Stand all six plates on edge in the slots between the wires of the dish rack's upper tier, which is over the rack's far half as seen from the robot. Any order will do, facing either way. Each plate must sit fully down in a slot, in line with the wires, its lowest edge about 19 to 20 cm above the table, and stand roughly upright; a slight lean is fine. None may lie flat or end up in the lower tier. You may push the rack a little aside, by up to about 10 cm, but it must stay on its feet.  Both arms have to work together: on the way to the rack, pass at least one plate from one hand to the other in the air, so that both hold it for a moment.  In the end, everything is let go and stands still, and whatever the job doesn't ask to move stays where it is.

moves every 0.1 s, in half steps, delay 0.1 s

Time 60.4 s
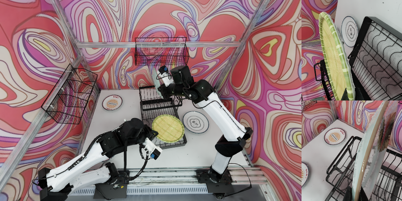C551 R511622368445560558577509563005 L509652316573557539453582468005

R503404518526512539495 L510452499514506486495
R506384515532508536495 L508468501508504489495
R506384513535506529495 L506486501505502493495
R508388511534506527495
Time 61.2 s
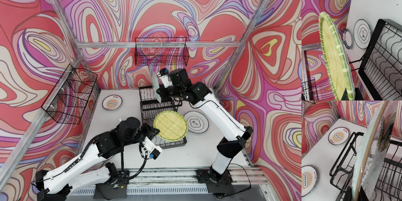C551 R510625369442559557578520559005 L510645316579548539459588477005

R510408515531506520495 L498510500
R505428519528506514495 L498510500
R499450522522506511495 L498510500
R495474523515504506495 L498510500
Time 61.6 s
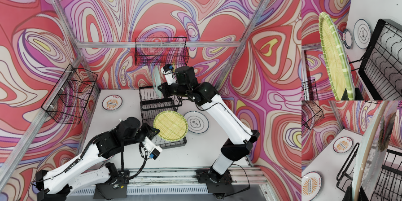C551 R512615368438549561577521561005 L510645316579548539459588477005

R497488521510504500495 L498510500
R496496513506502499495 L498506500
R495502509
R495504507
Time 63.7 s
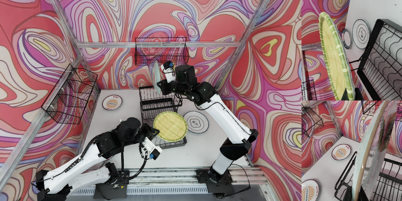C551 R510613371439545565578520560005 L510646316578548539458587476005

R496544488495498507495
R500534484501498510495
R500520484506498513495
R498512486508498515495
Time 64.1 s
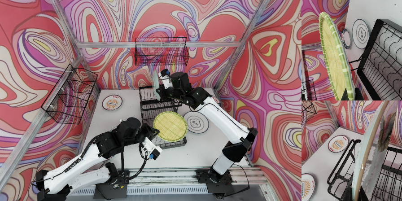C551 R510627371441551563579520558005 L510646316578549539458587476005

R496510488508498515495
R497512490508498513495
R499514490506498513495
R502512490506498511495
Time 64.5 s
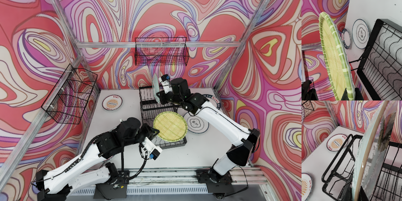C551 R510633371440549564579520558005 L510646316578549539458587476005

R502518490503496510495
R503520491501496508495
R501522492501496506495
R499522490499496504495
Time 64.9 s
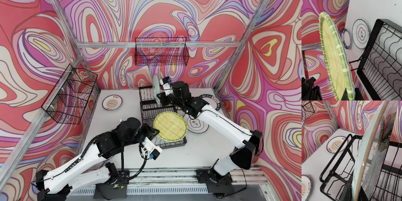C551 R511635371439545565578521559005 L510646316578549539458587476005

R497522490497496505495
R497520490496494503495
R497520490496494503495
R497518490496494503495
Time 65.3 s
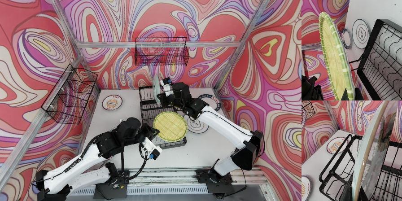C551 R511636371439544566578521559005 L510646316578549539458587476005

R497518490494494503495
R497518490494494501495
R495518491494494501495
R495518491494496501495
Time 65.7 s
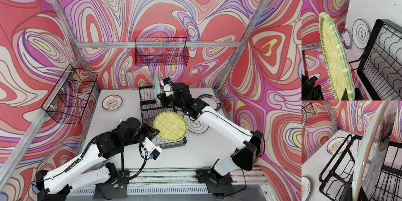C551 R511636371438543566578521559005 L510646316578549539458587476005

R495518491494496501495
R495516491494496501495
R495516493494496499495
R495514495494496499495
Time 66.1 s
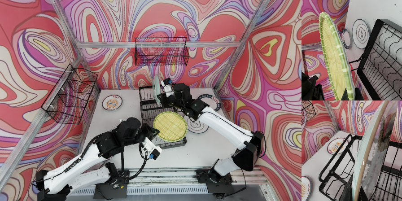C551 R511636371438542566578521559005 L510646316578549539458587476005

R497514494494498499495
R497514494494498499496
R497514494
R497512494
R497512494
R497512496
R497512494
R497512494
R497512496
R497512496
R497512496
R497512496
R497512496
R497512496
R497512496495498497515
R497512496495498497515
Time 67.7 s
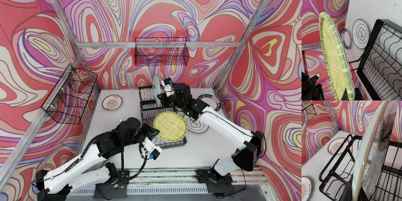C551 R511636371437542565577523560006 L510646316578549539458587476005

R500510498497500496513
R509504505503506493500
R514498502505506493500
R520492497505506495500
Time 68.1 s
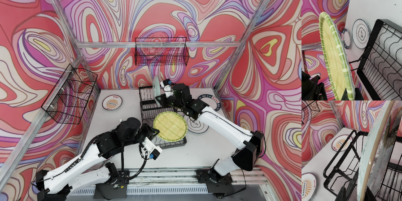C551 R510638369435544561575526561020 L510646316578549539458587476005

R530482487507506495500
R541476478507506495500
R555464465508508497500
R569452461510510497500
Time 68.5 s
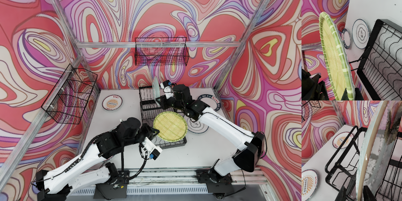C551 R511639366434546560574526562020 L510646316578549539458587476005

R583448449522500485515
R594452439534490471515
R606464427549478452509
R613474420562470440500
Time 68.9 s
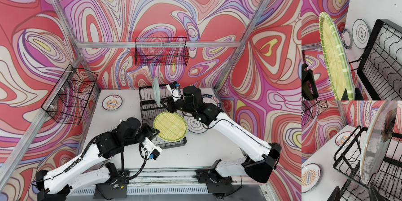C551 R519631356432544559571518568034 L510646316578549539458587476005

R621486415571466433500
R622496411576462428500
R616506408578460426500
R609514407580458425500
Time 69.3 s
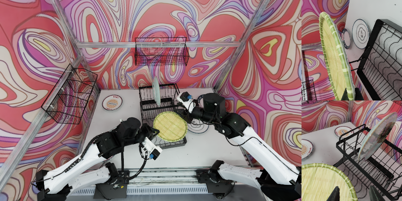C551 R534626340430542558555478581035 L510646316578549539458587476005

R598528410580458427500
R588538414580458427500
R570550425580456427500
R556552431580452429500
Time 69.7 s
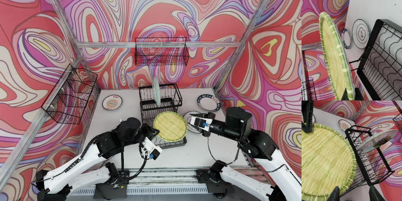C551 R548627323427539557523436573035 L510646316578549539458587476005

R535564448579450432500
R522566458577448434500
R508562471568450441500
R499556482561454450500
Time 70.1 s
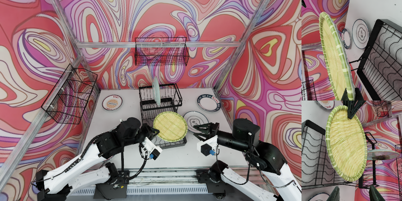C551 R551635312423541549484413546035 L510646316578549539458587476005

R501538494543470465500
R506522501529486477500
R511506504520496487500
R513504508513502490500
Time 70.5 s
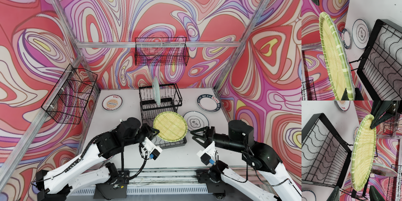C551 R550640310421544543464410526035 L510646316578549539458587476005

R514504510511506492500
R516506510509508493500
R514506510507508493500
R514506510503508495500
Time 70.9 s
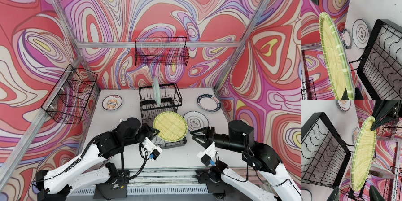C551 R550640310421543543463410522035 L510646316578549539458587476005

R509506509501508496500
R507506507
R503504504
hold
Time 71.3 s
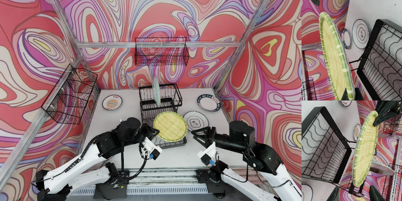C551 R551640311423544546461410521035 L510646316578549539458587476005

hold
hold
hold
hold
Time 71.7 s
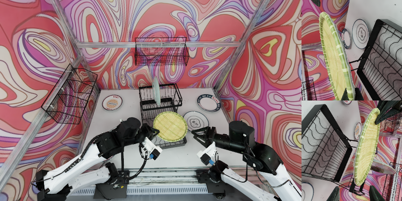C551 R552641311424545547461411522035 L510646316578549539458587476005

hold
hold
hold
R498498502
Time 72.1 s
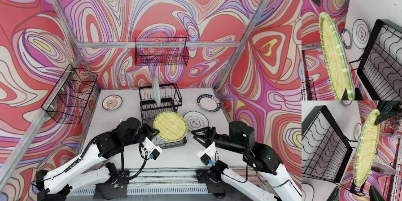C551 R551641311424545547461411522035 L510646316578549539458587476005

R497500505499498504500
R491504507
R483504511499498506500
R476502514499498508500
R470500519501498510500
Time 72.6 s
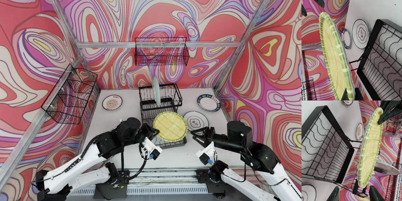C551 R551643312424546546462411524035 L510646316578549539458587476005

R467502521501498508500
R464504528503500506500
R462504530
R464504532505504503500
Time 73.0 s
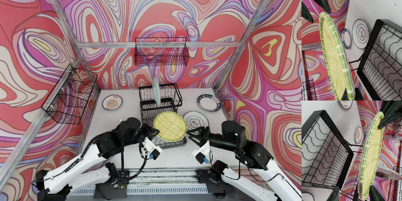C551 R546645313422544543463411525035 L510646316578549539458587476005

R470500529505506503500
R476496528505506505500
R481494523505506505485
R487492520505504503485
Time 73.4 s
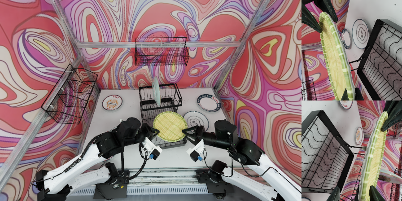C551 R542647315422545544463411525032 L510646316578549539458587476005

R490490514505502503471
R494490513505502503479
R497494509502502502493
R497496509
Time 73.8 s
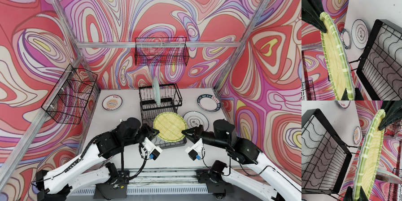C551 R541647316421543544464410524005 L510646315578549539457587475005

R497496509
R497496509
R497496509
R497496509
R497496507
R499496504
R499496504 L504498501
R499496504 L504498501
R499496504 L504498501
R499496504 L504498501
R499496504 L504498501500500500530
R499496504 L504498501500500500530
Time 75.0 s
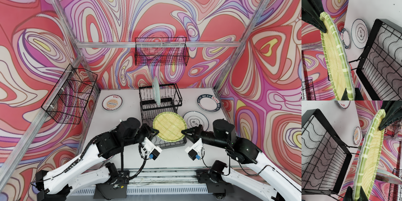C551 R540647317421543544464410524005 L509646316578549539458587475009

R500494502 L502500500500500500522
R502488498507498503496 L497508496
R503484495507498503496 L491508493497500505500
R501486496507498503496 L484504490497500505500
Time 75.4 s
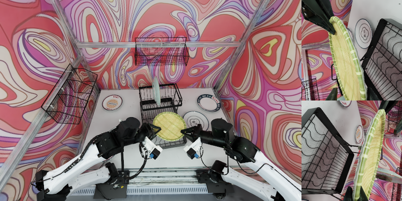C551 R540648318422544545464411526005 L510644316579546540460589477034

R500492498 L469498484497500505500
R500494498 L458490478495500507500
R503476508497508507496 L445486470495500507500
R508458515488518514496 L438488465493502509500
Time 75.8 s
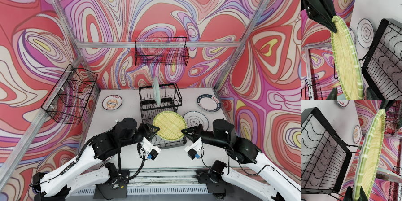C551 R540647318422543545465410525005 L508641314580544541462590478034

R513428530476532526496 L428514466475490510500
R516402542465544536496 L424534467459478510500
R516390554452554544496 L421568473435456510500
R513394561443558549496 L416588478420440508500
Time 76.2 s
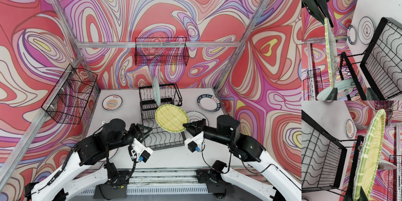C551 R542636323424537553481409536005 L498636311579544543466589471034

R507402572431562555496 L410612491411420511500
R502410581426562560496 L404626496409408514500
R492422592423562564496 L399638499414396519500
R484430597421562566496 L395650502417390527500
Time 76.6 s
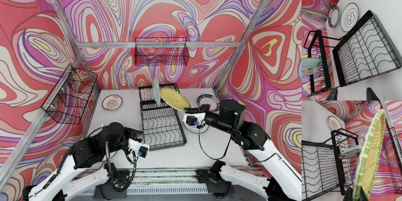C551 R541618335431534564518422560005 L488645310564560548484571432034

R473446601421558568496 L391666502427384537500
R469454602424556570496 L389674503434382546500
R466468598428552570496 L383670499450384556500
R462478595429550567496 L378660496465384562500
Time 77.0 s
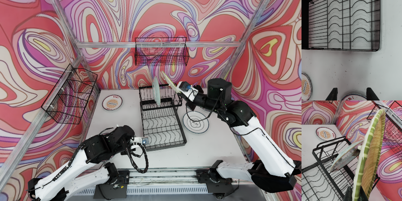C551 R534609353438537569556458572005 L478665312530582548520544412034

R460498587433546563496 L375646490482390567500
R461510579436542560496 L373634487495396572500
R467524562443538551496 L370614483511404571500
R471528551450532544496 L370598481521412572500
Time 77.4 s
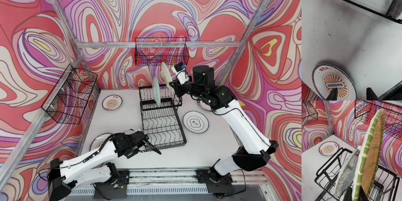C551 R525609369441541570577499564005 L468689313482590539550543425034

R478522530466524531496 L377574478534424564500
R482516513481514519496 L384558479541432559500
R492502501492510511496 L396538479542446550500
R496496501497506507496 L404522482541456544500
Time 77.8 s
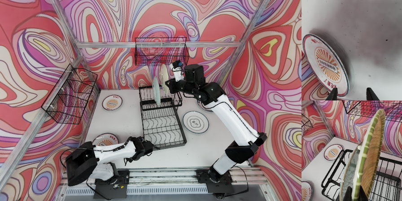C551 R522613374443545569582521554005 L456705311447577535561564452034

R496496501 L423502485530474536500
R494496499 L437486487517486530500
R494496499 L446476488508496527500
R494496499 L445474486501500530500
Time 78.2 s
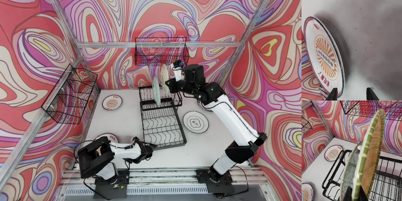C551 R522614374444545570582523552005 L452709311438569536564572473034

R494498499 L443474484495502533500
R496498501 L441474483493502533500
L447474482491502532500
L455474483490502528500
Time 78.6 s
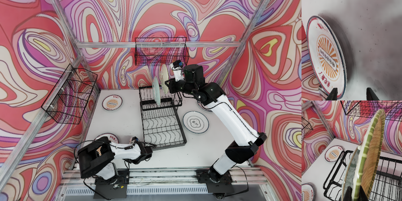C551 R522613374444544570582523552005 L450709311436567538563574476034

L465478485491502524500
L472482488491500520500
L478486489492500513500
L487490492493500509500
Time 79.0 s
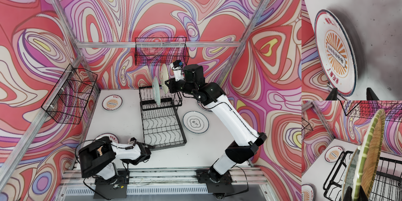C551 R522613374444544570583523552005 L447707310431562537556578474034

L493494495
L497496496
hold
hold
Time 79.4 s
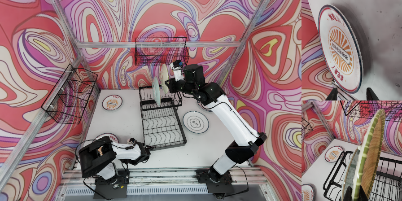C551 R522613374444544570583523552005 L445706309429560536553580472034

hold
L504502499
L504502501
L504502501
hold
L504502501
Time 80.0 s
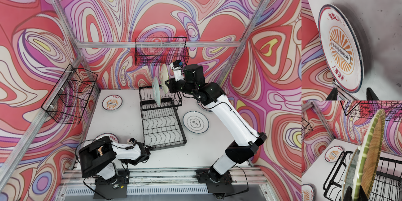C551 R522613374444544570583523552005 L445706309429560536553580472034

L504502501
L504502499
L504502499
R500506498 L500508500
R500510498500498500496 L496512501
R500518498 L490522503
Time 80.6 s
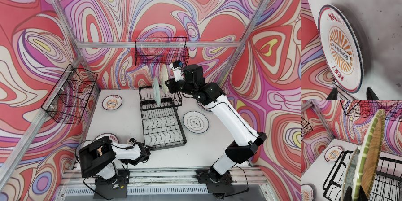C551 R521614375444545570583523551005 L445706309429560536553580472034

R499514496504496499496 L484530502
R503514493506496501496 L477532506
R506510489509496505496 L475532512
R508508487511498506496 L474526518
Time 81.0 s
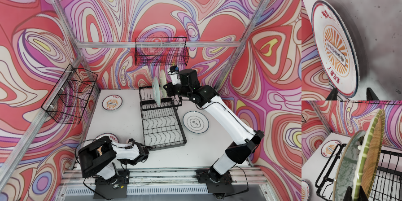C551 R520624376446550568583522550005 L443710309429562534555579472034

R506506487513498508496 L475518522504506501500
R505502491515498508496 L479512521504506501500
R503502493513498508496 L481506523506508501500
R503498493513496508496 L487504520505508503489
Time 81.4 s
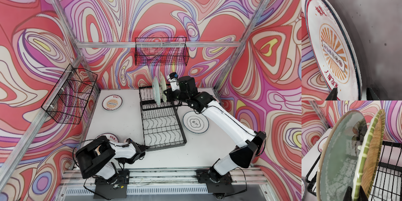C551 R521634375446550568584522550005 L439713310429562533556578472034

R505496493513496508496 L490504516505508503489
R509492493513496508496 L496504513505506503482
R509492493513496508496 L497504509505504503488
R507498493509496505496 L497504507505504503481
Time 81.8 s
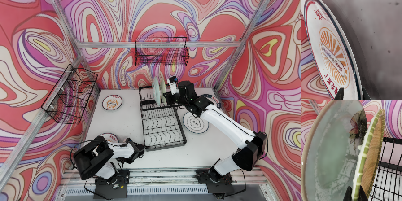C551 R521639375445547569583522551005 L438714312430563534556578471016

R509502493507496503496 L494502503503502506487
R509504495 L492502503503502506495
R509504493 L494502503503502506495
R509504493 L494502503503502506495
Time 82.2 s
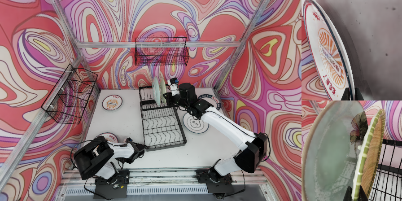C551 R521639375443543570582522552005 L438714312431563535556578472005

R509504493 L494502503503502506495
R509504491 L494500503
R509504491 L494500501
R509504491 L496500501
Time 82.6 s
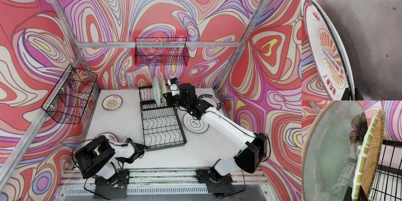C551 R521639375443543571582522553005 L438714312430562535555579471005

R507504491
R507504493
R505502493
R505502495
